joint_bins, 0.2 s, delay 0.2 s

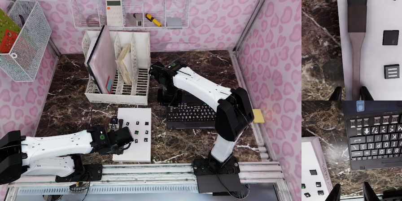R joints 38 100 85 -75 0 45, 251 -109 139, -1 -1 -100, -12 -99 1, 30. L joints -69 70 36 -51 -15 -62, 104 142 53, 25 0 -97, -11 -99 -3, 27. Camera -137 -27 875, 50 0 -87, -4 -100 -2

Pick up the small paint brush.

142 136 128 135 128 141 84 128 127 129 125 128 129 0
